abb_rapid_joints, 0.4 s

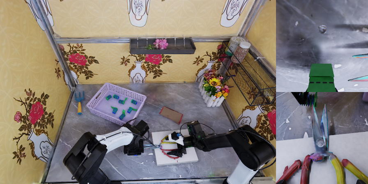R joints 28 101 31 18 -53 -44, 227 -43 40, -1 87 -49, 100 1 0, 81. L joints -39 86 45 -46 4 -44, 178 145 42, 0 -9 -100, 8 -99 9, 22. Camera -147 113 910, 67 3 -74, 4 -100 0
T_ROB_R: MoveAbsJ [27.6,101.2,31.4,17.9,-52.6,-44.2], vmax, fine, tool0;
T_ROB_R: g_MoveTo 80.9;
T_ROB_L: MoveAbsJ [-39.0,85.7,44.7,-46.0,4.4,-43.7], vmax, fine, tool0;
T_ROB_L: g_MoveTo 21.8;

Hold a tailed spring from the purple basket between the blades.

T_ROB_R: g_MoveTo 81.7;
T_ROB_L: MoveAbsJ [-39.1,85.9,45.5,-46.8,4.5,-44.0], vmax, fine, tool0;
T_ROB_L: g_MoveTo 17.4;
